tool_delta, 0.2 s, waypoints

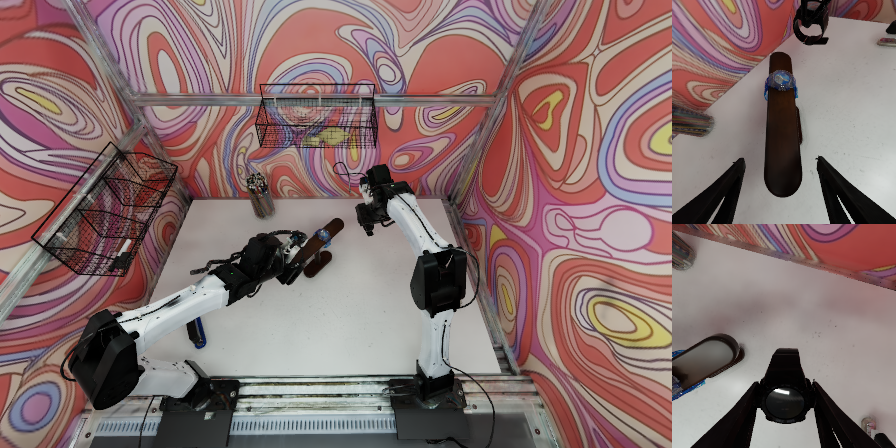R 103 715 606, -18 89 42, 95 5 30, 53. L -127 719 459, 41 61 67, 71 25 -66, 73. Camera 899, 0 78 63, 100 0 0

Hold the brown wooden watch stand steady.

R483494504497490497459 L507498506501508502501
